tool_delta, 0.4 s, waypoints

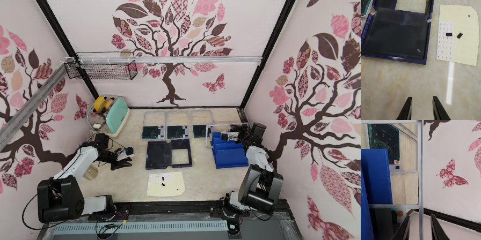R 300 707 524, -29 43 85, -3 -90 44, 27. L -291 780 344, 59 80 11, 20 -1 -98, 26. Camera 892, -1 77 64, 100 1 0

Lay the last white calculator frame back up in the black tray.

R506504497500502500501 L500500500500500500499
